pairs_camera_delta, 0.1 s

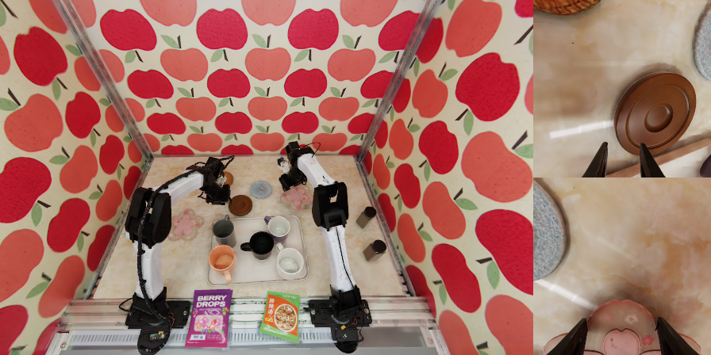R 110 42 1034, -11 52 85, 85 -39 35, 65. L -175 109 980, 32 51 80, 94 -23 -23, 28. Camera 868, 1 -64 -77

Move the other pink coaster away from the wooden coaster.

R: position x=+35 y=-4 z=-36 rotation rx=+1.3 ry=-0.2 rz=+0.6 grip=-2 | L: grip=-1
